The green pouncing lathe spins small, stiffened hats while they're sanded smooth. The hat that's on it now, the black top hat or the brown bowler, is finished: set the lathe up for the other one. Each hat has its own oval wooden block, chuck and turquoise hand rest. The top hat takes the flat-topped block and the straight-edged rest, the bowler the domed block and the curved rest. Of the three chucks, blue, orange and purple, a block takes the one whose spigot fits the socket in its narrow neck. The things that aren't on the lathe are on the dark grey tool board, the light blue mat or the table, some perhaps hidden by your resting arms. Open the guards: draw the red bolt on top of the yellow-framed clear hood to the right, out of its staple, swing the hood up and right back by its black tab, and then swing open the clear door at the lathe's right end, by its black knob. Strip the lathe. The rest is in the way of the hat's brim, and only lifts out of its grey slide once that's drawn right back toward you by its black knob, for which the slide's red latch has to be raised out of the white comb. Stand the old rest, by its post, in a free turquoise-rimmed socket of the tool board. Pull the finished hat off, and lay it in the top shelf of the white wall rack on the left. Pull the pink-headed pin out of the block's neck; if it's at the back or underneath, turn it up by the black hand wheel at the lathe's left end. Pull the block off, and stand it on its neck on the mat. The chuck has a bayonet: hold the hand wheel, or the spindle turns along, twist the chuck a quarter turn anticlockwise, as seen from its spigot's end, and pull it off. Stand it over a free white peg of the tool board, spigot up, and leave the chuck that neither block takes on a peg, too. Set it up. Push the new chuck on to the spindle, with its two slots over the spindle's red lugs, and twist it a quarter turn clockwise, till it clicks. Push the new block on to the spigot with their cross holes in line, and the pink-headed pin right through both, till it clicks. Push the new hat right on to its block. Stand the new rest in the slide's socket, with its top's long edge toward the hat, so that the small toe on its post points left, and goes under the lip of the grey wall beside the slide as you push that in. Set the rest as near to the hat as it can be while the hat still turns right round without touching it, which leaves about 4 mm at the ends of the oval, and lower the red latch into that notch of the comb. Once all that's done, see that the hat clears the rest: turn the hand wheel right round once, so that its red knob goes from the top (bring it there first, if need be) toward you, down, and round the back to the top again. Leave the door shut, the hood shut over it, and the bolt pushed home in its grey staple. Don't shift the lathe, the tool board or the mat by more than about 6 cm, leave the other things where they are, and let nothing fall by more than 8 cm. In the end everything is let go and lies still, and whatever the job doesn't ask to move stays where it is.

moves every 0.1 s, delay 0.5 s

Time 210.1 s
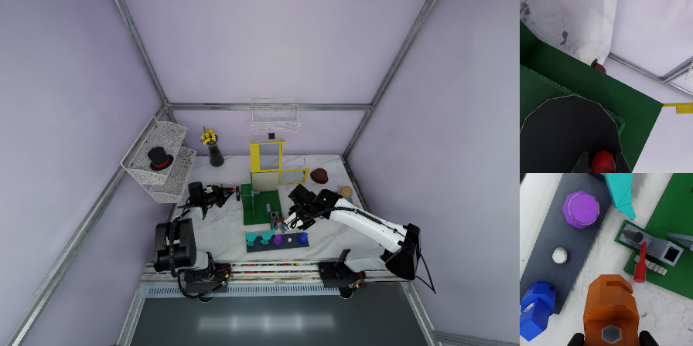C551 R540683328472595512447474581032 L467684369577527558496412547016

R481494525513483525490
R480493525514483525490
R480493524514484525490
R480497523513484524490
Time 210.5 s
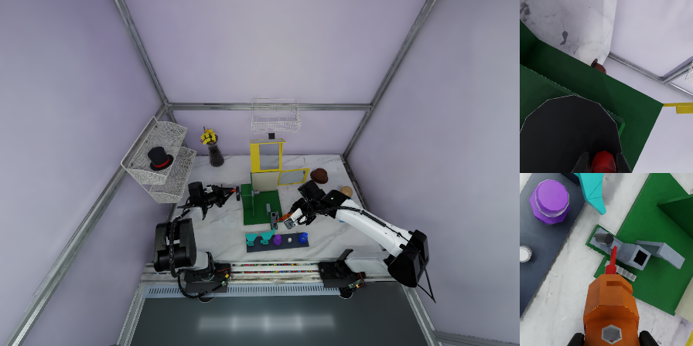C551 R539684335453587515445458572032 L467684369577527558496412547016

R482498523512484523490
R482497523512484523490
R483497522512485523490
R484497520512485523490
